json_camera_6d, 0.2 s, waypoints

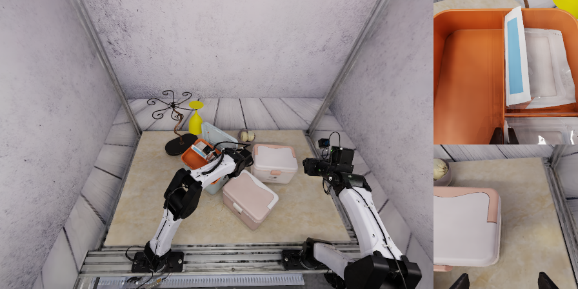R 415 80 797, 3 -15 99, 100 4 -3, 61. L -34 90 894, -59 -7 81, 62 -68 39, 3. Camera 900, 1 -65 -76
{"right": {"position": [0.415, 0.080, 0.797], "rotation": [0.040, -0.987, -0.153, 0.999, 0.044, -0.026], "gripper": 0.061}, "left": {"position": [-0.034, 0.090, 0.894], "rotation": [-0.518, -0.733, -0.440, 0.622, -0.676, 0.395], "gripper": 0.003}}

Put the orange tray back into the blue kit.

{"right": {"position": [0.415, 0.080, 0.797], "rotation": [0.039, -0.987, -0.154, 0.999, 0.044, -0.025], "gripper": 0.062}, "left": {"position": [-0.033, 0.098, 0.901], "rotation": [-0.562, -0.759, -0.330, 0.626, -0.651, 0.429], "gripper": 0.000}}
